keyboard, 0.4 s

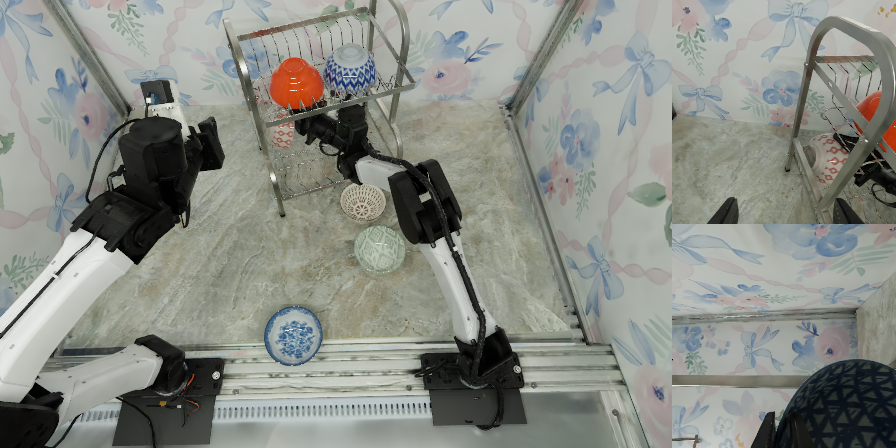R -113 665 686, -85 -11 52, -14 99 -1, 10. L -234 487 458, -4 27 96, 99 -12 7, 53. Camera 836, 1 88 48, 100 -1 0

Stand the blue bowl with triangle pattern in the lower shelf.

R> a3 f14 w4 k4 q2 l2 x10
